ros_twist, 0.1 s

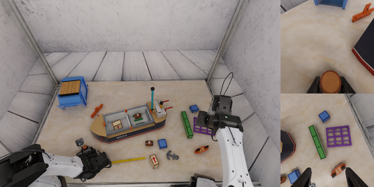R 266 -371 202, 54 -13 -83, -35 -94 -8, 61. L 211 243 23, 78 39 -50, 45 -89 0, 30. Camera -136 -49 865, 66 -1 -75, -2 -100 -1

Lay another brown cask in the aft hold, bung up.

right_twist: {linear: {x: 0.000, y: 0.000, z: 0.000}, angular: {x: 0.00, y: 0.00, z: 0.00}}
right_gripper: {position: 0.062}
left_twist: {linear: {x: -0.008, y: 0.017, z: 0.044}, angular: {x: 0.08, y: 0.00, z: 0.00}}
left_gripper: {position: 0.020}
